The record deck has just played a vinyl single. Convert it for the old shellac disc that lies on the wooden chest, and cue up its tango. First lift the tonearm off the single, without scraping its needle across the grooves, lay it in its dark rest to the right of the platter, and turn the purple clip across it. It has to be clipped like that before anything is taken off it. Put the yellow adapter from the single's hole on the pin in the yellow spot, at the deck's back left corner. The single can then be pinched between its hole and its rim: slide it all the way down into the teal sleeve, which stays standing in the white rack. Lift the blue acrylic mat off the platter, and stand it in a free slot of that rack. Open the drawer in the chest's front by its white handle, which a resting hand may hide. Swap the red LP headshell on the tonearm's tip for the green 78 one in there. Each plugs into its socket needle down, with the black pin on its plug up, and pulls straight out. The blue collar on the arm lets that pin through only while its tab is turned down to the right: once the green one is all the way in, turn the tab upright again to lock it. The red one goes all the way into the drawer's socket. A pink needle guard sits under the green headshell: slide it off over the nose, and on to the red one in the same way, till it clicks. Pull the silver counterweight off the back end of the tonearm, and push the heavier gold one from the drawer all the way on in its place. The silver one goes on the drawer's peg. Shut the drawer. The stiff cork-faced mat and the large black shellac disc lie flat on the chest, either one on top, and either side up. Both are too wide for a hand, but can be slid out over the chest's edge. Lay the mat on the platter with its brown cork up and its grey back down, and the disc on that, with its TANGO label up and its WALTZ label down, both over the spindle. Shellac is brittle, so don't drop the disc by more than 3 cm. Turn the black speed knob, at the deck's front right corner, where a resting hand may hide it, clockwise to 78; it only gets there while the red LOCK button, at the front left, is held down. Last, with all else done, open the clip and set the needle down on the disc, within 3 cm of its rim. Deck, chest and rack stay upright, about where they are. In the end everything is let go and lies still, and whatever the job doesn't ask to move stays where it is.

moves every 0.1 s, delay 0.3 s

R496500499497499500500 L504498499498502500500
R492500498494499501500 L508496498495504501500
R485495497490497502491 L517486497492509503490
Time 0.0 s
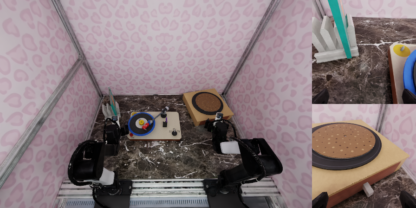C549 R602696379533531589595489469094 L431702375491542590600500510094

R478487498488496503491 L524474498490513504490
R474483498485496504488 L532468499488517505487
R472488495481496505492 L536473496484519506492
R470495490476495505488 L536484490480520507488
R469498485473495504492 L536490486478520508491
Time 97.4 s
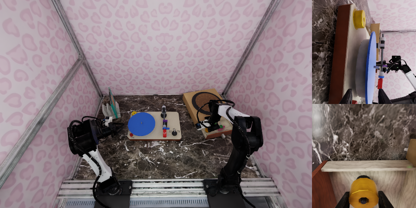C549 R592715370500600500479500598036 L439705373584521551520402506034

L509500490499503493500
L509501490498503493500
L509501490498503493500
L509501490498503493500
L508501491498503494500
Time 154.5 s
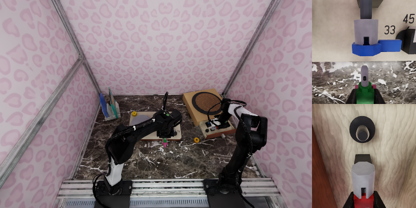C549 R611715374503600503479498598022 L511699349501599513600499499022

R497497499 L501500509504499500500
R497497499 L501500508504499500500
R497497499 L502500506
R497498499 L502500504
R497498499 L501500502
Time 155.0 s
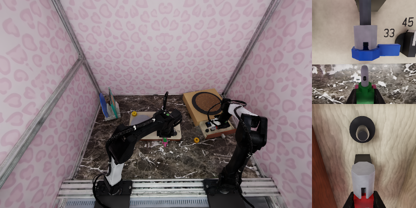C549 R611715374503600503479498598022 L511699350500599515600500499022

R497498499
R497498499
R497498499
R497498499
R497498499
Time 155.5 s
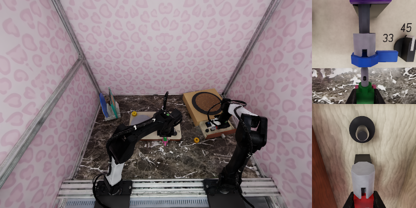C549 R611715374503600503479498598022 L511699351500599517600500499022

R498498499
R497498499500500501518 L500500501500500499505
R498498499500500501518 L501500504501500498500
R503499501501500499510 L501501505
R514500503502502496500 L501501506501499498500
R515493503502502495500 L500502503
R513486503501502496500 L500502501
R509472503502503497500 L500501500
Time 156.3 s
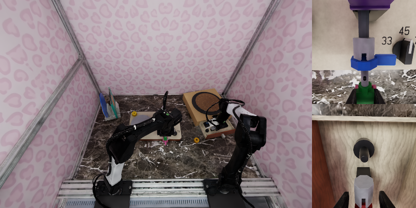C549 R605715373498600501477498597039 L512699353501598518600499500022

R505460504503504498500 L499500500
R498464504506510501500 L499498500
R491474503508516505500 L500497500
R486487501508520508500 L500495500
R483496501508523510500 L500495500499500500500
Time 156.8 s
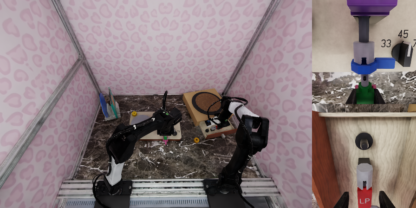C549 R606708373499600503480497598039 L512699354502598519600498501022

R482499504509524510500 L500497502500500499500
R480497509511524510500 L501499504501499498500
R480494512511524511500 L501501506502499497500
R480493514511524512500 L501502507502499497500
R480493514510524513500 L501502507502499497500
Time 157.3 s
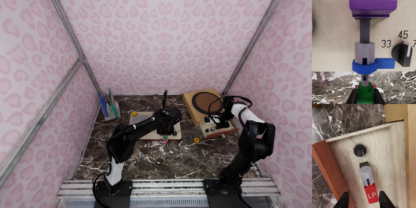C549 R601703370491599511505489599039 L512698354502598519600498501022

R479494513510523514500 L501502507502499497500
R479493513510523515500 L501502506502499498500
R479492514510522516500 L501501505502499498500
R478491515509522517495 L501501505
R477491516508522518495 L501501505
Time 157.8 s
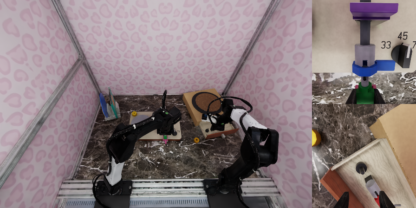C549 R592701368481596521534486593039 L512698354503598519600497501022

R477491515508521519500 L501501504
R477490515507521519500
R477488515507520520500 L500501497
R476487516506519521500 L500500497
R476487516506519521500 L500500497
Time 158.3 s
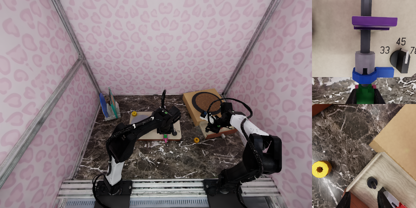C549 R584700367470590531560493580035 L512699356504598521600495503022

R476487516505518522500 L499499497
R475486516504517523500 L499499497
R476484516504516523500 L499499497
R475484516503515523500 L499499497
R475483515502515524500 L499499498
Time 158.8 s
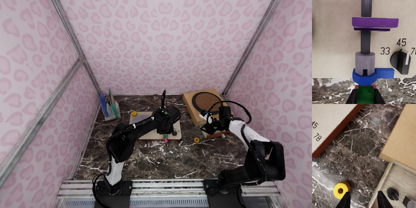C549 R575699365458583538577510563035 L512699357504598521600495503022

R474482515501514524495 L499499498
R474482515501513525495 L499499498
R474481515501512525500 L499499498
R474481515500511525500 L499499498
R474479515499510525500 L499499498
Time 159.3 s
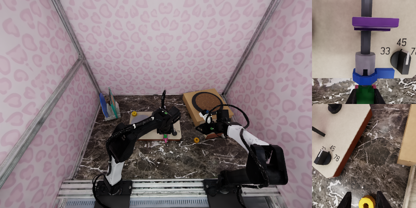C549 R566698364446573542582534546032 L512699357504598521600495503022

R473478514499509525500 L499499498
R473478513498508525500 L499499498
R473478513497507525500
R473477513497506524500
R473478513496505524500
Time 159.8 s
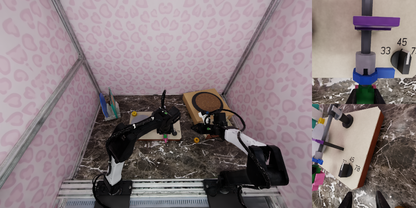C549 R557697363433561543574561528030 L512699356504598521600495503022

R474481511495503523500
R477483511495502521500
R481485511497502518500
R484485511498501515500
R486486511500501513500
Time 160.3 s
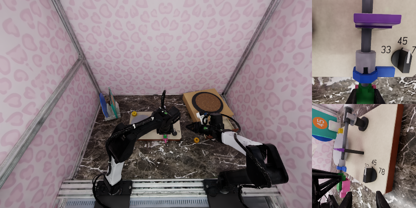C549 R548693363422548541556582512030 L511699356504598520600495503022

R487487511501500512500
R487488510501500511500
R489489510502500509500
R490489509503500508500
R491491509503500507500
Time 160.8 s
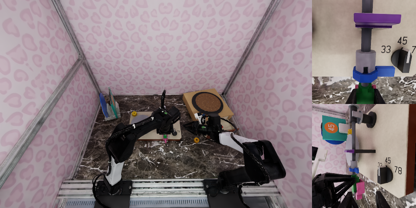C549 R543691363416540538543590500030 L511699356504598520600495503022

R493492509504500506500
R494492510506500504500
R496492510507500503500
R497492510508500502500
R497493509508500501500
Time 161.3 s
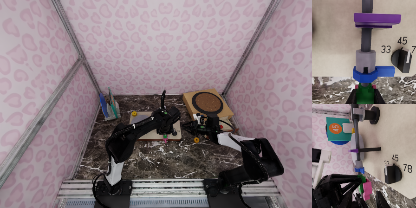C549 R540691363414536536536593493030 L511699356504598520600495503022

R497494509508499501500
R498494509508499501500
R499493508507500501500
R499491506507500501500
R499492505506500501500
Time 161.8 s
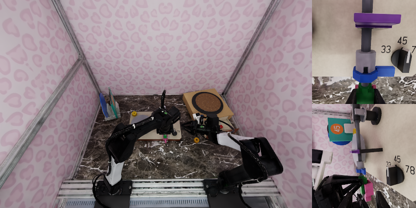C549 R540691363413534536535594494030 L511699356504598520600495503022

R500495503503500500500
R500498501
hold
hold
L500500502500501502508
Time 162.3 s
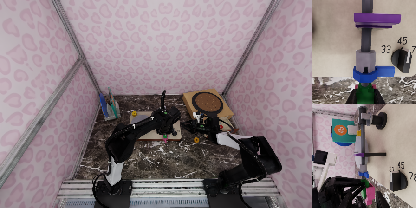C549 R539689365413531538534594499030 L511699356504598520600495503022

L499500504500502503500
L499499508500504505500
L498499511500505506500
L498499518502503506500
L499498524505501504500
L499498523506500502500
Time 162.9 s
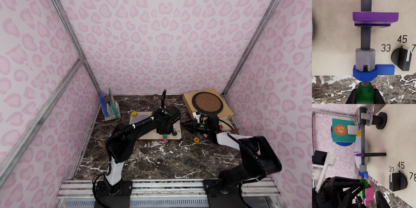C549 R539689365413531538534594499030 L511698356503598519600497501022

R500498501 L499497527508499501500
R500497501 L499496531510497500500
R500497501 L499496531510497500500
R500498501 L500496531510497500500
L500496530510497500500
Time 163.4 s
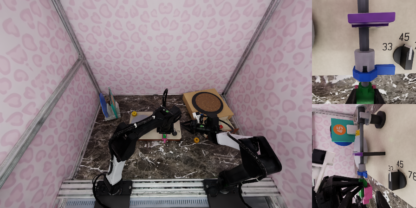C549 R540690365413532538534594498030 L511698356500599517600500497022

L500496530509497500500
L499496529509497500500
L500497525508497501500
L501498518506498500500
L501500507503499501500
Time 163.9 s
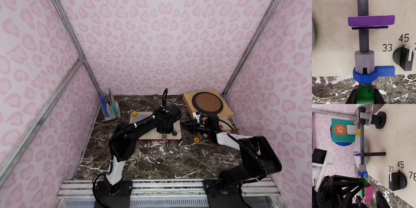C549 R540689365413532538534594498030 L511698357501598518600500497022

L501501505502500501500
L502502502501500501500
L502502500500501501500
L502502500
L502502500
L502502500
L502502500
L501502500
L501502500
L501502500
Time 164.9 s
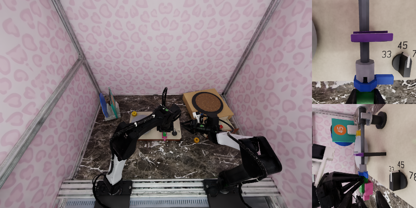C549 R539689365413532538534594499030 L511698359501598520600500498022

L501502500
L501502501
L501502501
L501502500
L501502500
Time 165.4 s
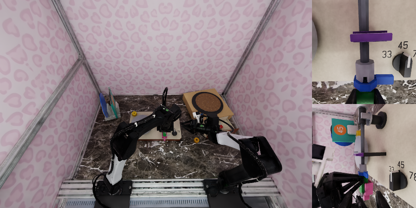C549 R539689365413532538534594499030 L511698359500598520600501497022

L501502500
L501502500
L501502500
L501502500
L501502500
L501501500
hold
L501501497
L501502494499499500500
L501502494
L500502495
L499501500500498500500
L498500504502498500500
L497498509503497500500
L498497513505497500500
L497495518507496499500
L497493523509495499500
L496492525510495499500
L496491529511495499500
L496491528511495499500
L496491528511495499500
L496491528511494499500
L496491528511494499500
L497493524509495499500
L498494520507496499500
L499495516506497499500
L499496513504497499500
L499497510503497499500
L500498507502498499500
L500498507502498499500
L500499504501498499500
L500500501500498499500
L501501501
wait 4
L500501501500499499518
L500500501500499499518
L498501498498499500510
L495502494496500502500
L495503491496500503500
L495503491496501503500
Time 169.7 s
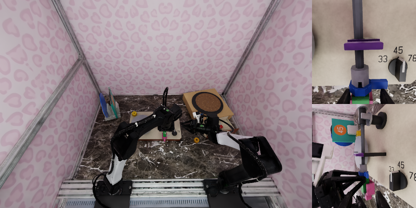C549 R540689365413532538534594499030 L513698361502597524600499498039

L496501492496501502500
L497501493497501501500
L499494493
L500488493
L494476494500501499500
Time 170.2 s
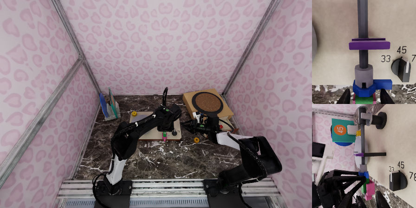C549 R540689365413532538534594499030 L511698361500598522600501498039

L489464497502500498500
R497502501 L476465500505501497500
R493504501501501499500 L465465504508501496500
R491505502 L458471506510502497500
R484511502 L457479508510503498500
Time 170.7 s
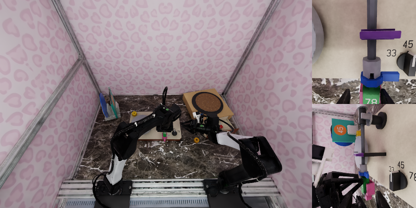C549 R539689365413532538534594499030 L509696359497598519600504499039

R478518502498502499500 L460484510511504498500
R474523502497502499500 L461485511512505498500
R475523501496503499500 L461482513513505498500
R478520502497504499500 L462480514514505498500
R480517503497504499500 L463480514513505498500
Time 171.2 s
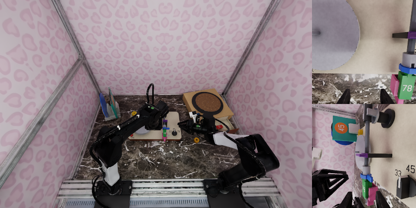C549 R532690365413531538535594503030 L491689359498597525600502500039

R484515503497503500500 L462482514513506499500
R488513503497502500500 L462483513513506499500
R490509504 L464484512513506498500
R494506504 L465483512513507498500
R497506503 L466482513513508497500
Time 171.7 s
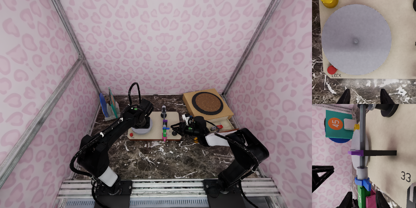C549 R523696364413533537536593501030 L473685362499594534600501500039

R500507503 L468482513513508497500
R501507502 L472483512512508498500
R500508501 L479484511511508498500
R500508501 L484486510511508498500
R500507501 L488487509510507498500
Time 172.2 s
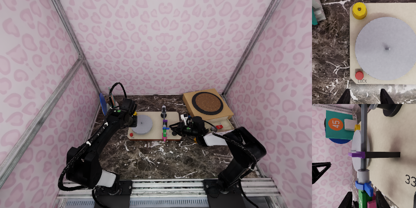C549 R521696364413533537536593502030 L455682364500591542600500500039

R500504500 L491487508510507499500
L495487509510506499500
L497488508509506499500
L497489508509505499500
L496488508509504499500
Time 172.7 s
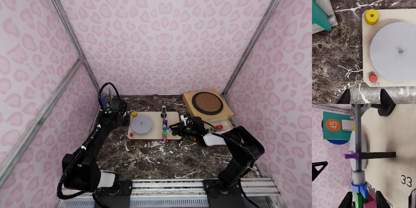C549 R521697365414534538536593499030 L447680365501589546600500498039

L495488508509504499500
L495487508509504499500
L498488508509504499500
L501489507508504499500
L503489507508504499500
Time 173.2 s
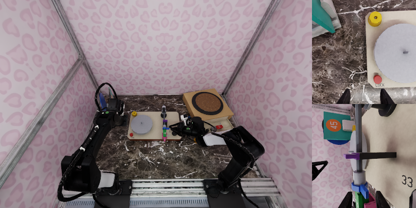C549 R521697365414534538536593499030 L443680366501588547600500497039

L503489507508503499500
L503489507508503499500
L503489507508503499500
L503490506507503499500
L502493505505502499500
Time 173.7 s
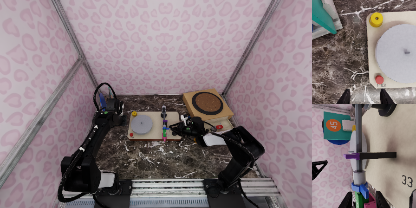C549 R521697365414534538536593499030 L443679366502588548600500496039

L501497503
hold
hold
hold
hold
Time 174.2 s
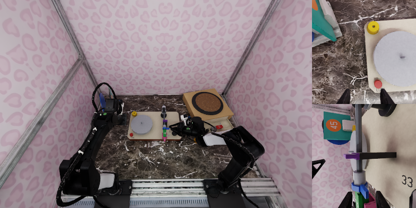C549 R521697365414534538536593499030 L443677368504584554600500493039

R496502500
R492504501500501500500
R488506500
R486504502
R491499504
R496495506
R499491507502502500500
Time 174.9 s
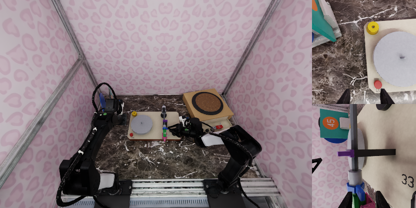C549 R518700363414535536537593498030 L443677368504584554600500493039

R499491507502501497500
R499489506502501494500
R498487506502501491500
R497484506503501490500
R497482506504501489500
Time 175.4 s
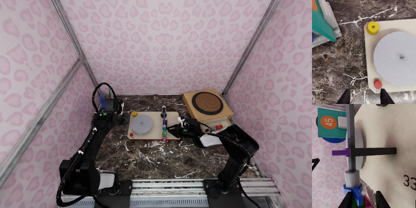C549 R516701363414536536538592498030 L443677368504584554600500493039

R496480506504501488500
R500485502503501487500
R503491500501501485500
R503492499501501484500
R502492499501501484500
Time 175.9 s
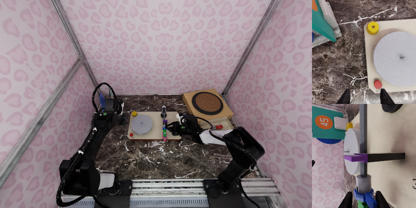C549 R514697365419545538549587499030 L443677368504584554600500493039

R502491499501501483500
R502490499501501483500
R502489499501500482500
R503490498501500481500
R503492498501501480500
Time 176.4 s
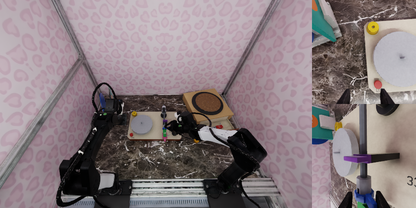C549 R513697365430560538565576499030 L443677368504584554600500493039

R505496497500501479500
R506500498499501477500
R505502498499501477500
R505502498499502476500
R505501498500502476500
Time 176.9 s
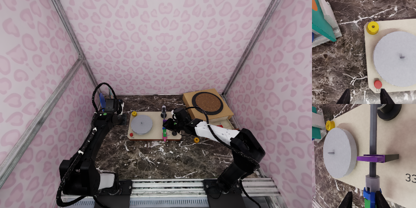C549 R511693365444573539579561500030 L443677368504584554600500493039

R505500497499501476500
R506501497499501476500
R507501496499501475500
R508502496499502475500
R508501496499502475500
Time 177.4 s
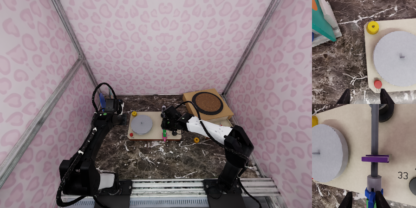C549 R509693365465585539593538500030 L443677368504584554600500493039

R507501495499501476500
R505501495498501477500
R504500494498501480500
R502500494498501482500
R499499493499501489500
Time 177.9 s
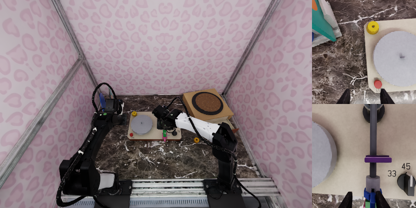C549 R508694366491592539600509500030 L443677368504584554600500493039

R496498493499500495500
R492498493
R490498492498499502500
R490498492
R490498492
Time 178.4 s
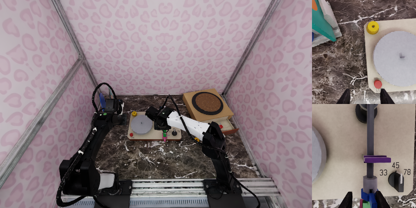C549 R508695366508592539600492500030 L443677368504584554600500493039

R490498492
R490498492
R490498493
R490498492
R490497493
R491497493
R491498494
R491498494
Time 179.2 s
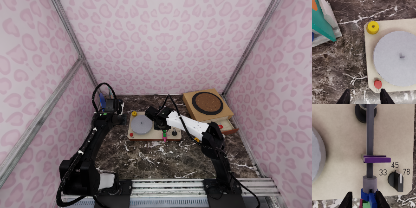C549 R508695366509592539600491500030 L443677367504584554600500493039

R491498494
R496498494499499501500
R501498494
R506499494499500499500
R511500494
R511500494
R510500494
R510493496
R510488496
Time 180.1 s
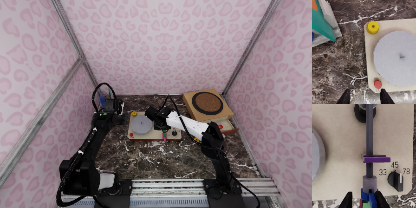C549 R508695365509592539600491499030 L443677367504584554600500493039

R511481496498501498500
R511475496
R511466496499497497500
R512465496499494495500
R512474495499487492500
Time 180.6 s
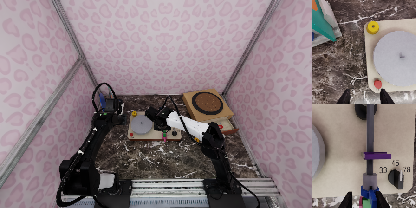C549 R508694364508592537600491500030 L443677367504584554600500493039

R519487494497483487500
R525499493496479483500
R525500493497477483500
R524500493497476483500
R523498493498476483500
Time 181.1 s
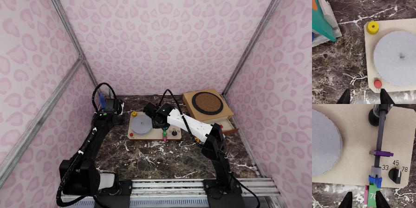C549 R504684363502592538599492513030 L443677367504584554600500493039

R521494495499476485500
R522494495499475485500
R522494496499475485500
R521494496499475486500
R520494496499475486500
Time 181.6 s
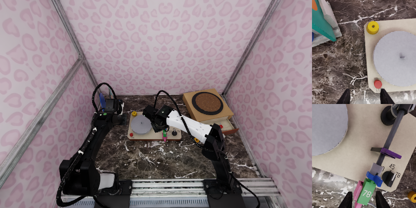C549 R504687360504593536588480542030 L443677367504584554600500493039

R520495495499475486500
R520494496499475486500
R521495496499475486500
R521495496499475486500
R521495495499475486500
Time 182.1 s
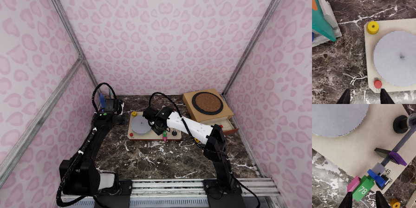C549 R504687357503593535568472568030 L443677367504584554600500493039

R520495495500475486500
R520495495500475486500
R521496496500475486500
R521495496499475486500
R521496496499475486500
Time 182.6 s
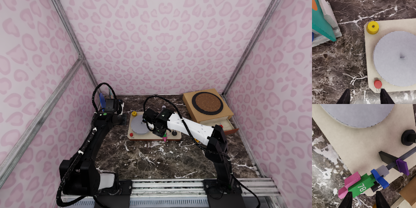C549 R504688354502594535540467586030 L443677367504584554600500493039

R521496496499475486500
R521497495499475486500
R521496495499475486500
R521496495500474486500
R522496495500474486500
